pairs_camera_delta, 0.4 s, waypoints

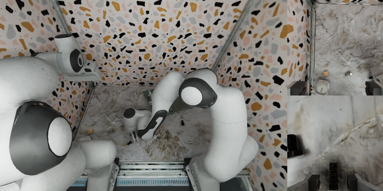R -80 282 895, 0 64 77, -33 -72 61, 36. L -345 -71 723, -1 65 76, 100 -2 3, 78. Camera 894, 1 -65 -76

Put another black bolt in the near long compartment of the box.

R: position x=-6 y=+10 z=+9 rotation rx=+0.0 ry=-1.0 rz=+0.4 grip=+1 | L: position x=+0 y=+0 z=+0 rotation rx=+0.2 ry=-0.1 rz=+0.4
